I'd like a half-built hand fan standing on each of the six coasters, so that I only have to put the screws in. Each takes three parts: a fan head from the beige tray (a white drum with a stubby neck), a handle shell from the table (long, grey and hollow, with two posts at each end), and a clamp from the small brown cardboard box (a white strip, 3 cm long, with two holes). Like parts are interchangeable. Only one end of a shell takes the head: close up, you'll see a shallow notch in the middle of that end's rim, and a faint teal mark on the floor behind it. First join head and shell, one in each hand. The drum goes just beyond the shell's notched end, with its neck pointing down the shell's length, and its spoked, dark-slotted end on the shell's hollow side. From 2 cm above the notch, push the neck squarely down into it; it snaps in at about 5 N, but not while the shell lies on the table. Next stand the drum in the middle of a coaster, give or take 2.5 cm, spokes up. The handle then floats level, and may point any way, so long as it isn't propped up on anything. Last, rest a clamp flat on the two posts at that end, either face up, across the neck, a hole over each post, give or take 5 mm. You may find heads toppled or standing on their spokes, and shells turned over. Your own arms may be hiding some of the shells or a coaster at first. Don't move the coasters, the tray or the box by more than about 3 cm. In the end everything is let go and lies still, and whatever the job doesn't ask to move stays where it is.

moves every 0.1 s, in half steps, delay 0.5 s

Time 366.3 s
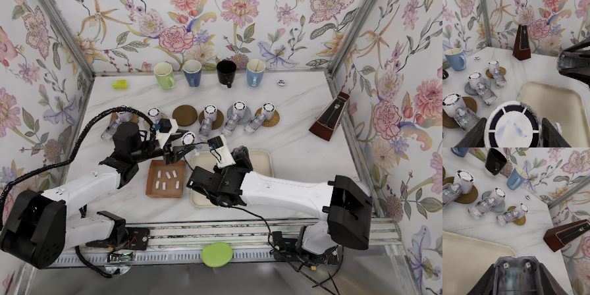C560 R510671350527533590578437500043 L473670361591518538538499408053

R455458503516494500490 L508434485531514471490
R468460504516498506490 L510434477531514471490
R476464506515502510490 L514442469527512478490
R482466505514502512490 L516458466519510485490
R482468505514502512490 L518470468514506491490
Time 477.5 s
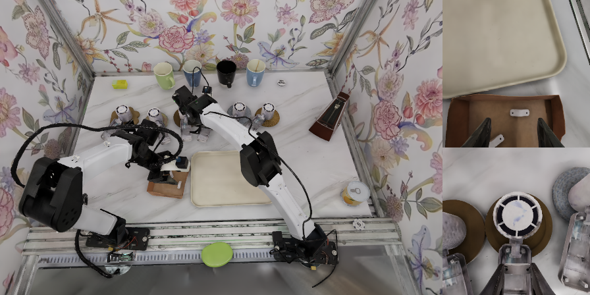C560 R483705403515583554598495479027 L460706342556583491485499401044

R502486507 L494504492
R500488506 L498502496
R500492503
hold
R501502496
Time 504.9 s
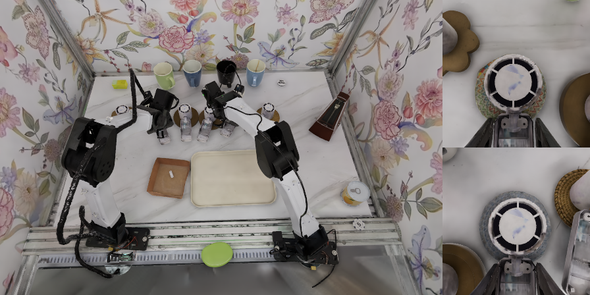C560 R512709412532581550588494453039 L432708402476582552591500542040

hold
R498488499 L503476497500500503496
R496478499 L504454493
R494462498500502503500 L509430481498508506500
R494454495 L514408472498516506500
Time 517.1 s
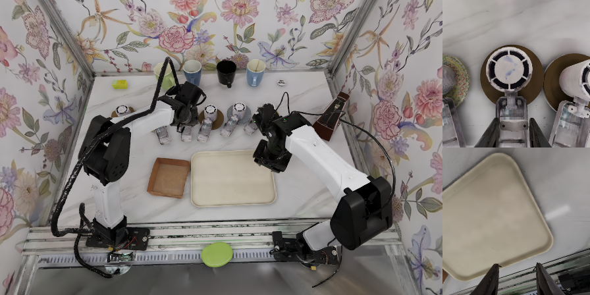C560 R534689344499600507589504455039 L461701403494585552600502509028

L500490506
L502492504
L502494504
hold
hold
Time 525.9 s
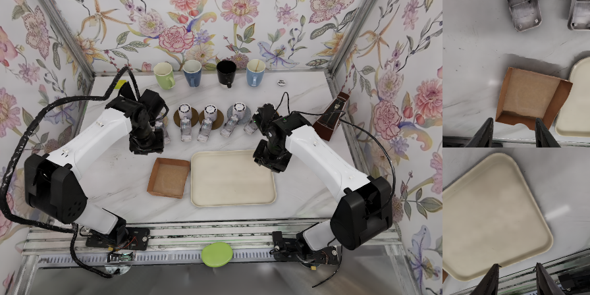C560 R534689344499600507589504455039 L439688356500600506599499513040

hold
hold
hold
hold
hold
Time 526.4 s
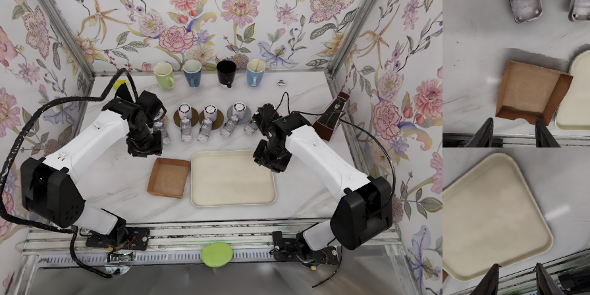C560 R534689344499600507589504455039 L439688354502600505599497512040

hold
hold
hold
hold
hold
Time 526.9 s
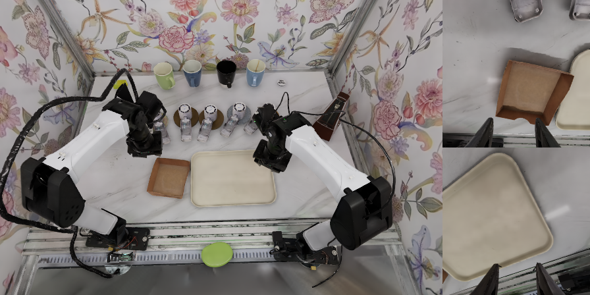C560 R534689344499600507589504455039 L439688354502600504599497512040

hold
hold
hold
hold
hold
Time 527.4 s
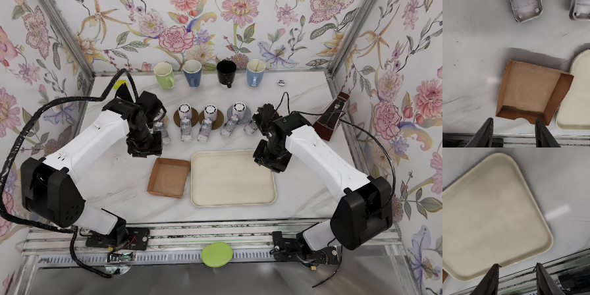C560 R534689344499600507589504455039 L439688354502600504599497512040

done
